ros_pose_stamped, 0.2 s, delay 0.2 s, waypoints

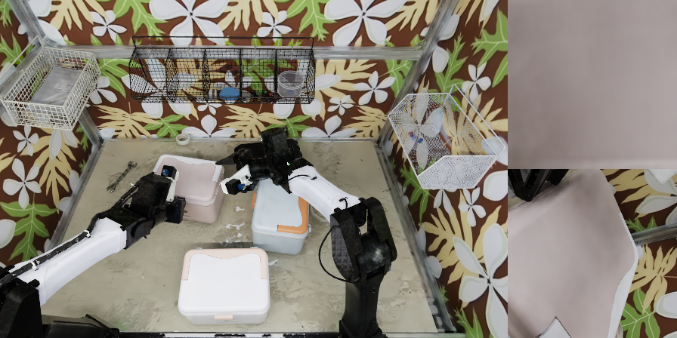R 413 29 210, 16 91 -38, 48 26 84, 63. L 358 170 139, 69 -13 -72, -18 -98 0, 46. Camera -106 -59 876, 63 0 -78, 0 -100 0
right_pose: {position: {x: 0.4131, y: 0.0286, z: 0.2099}, orientation: {x: -0.253, y: -0.791, z: -0.552, w: 0.075}}
right_gripper: {position: 0.0631}
left_pose: {position: {x: 0.3578, y: 0.1696, z: 0.1392}, orientation: {x: 0.923, y: -0.086, z: 0.374, w: 0.034}}
left_gripper: {position: 0.0455}

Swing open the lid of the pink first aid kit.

right_pose: {position: {x: 0.4130, y: 0.0286, z: 0.2092}, orientation: {x: -0.252, y: -0.793, z: -0.549, w: 0.075}}
right_gripper: {position: 0.0637}
left_pose: {position: {x: 0.3577, y: 0.1694, z: 0.1401}, orientation: {x: 0.921, y: -0.085, z: 0.379, w: 0.036}}
left_gripper: {position: 0.0369}
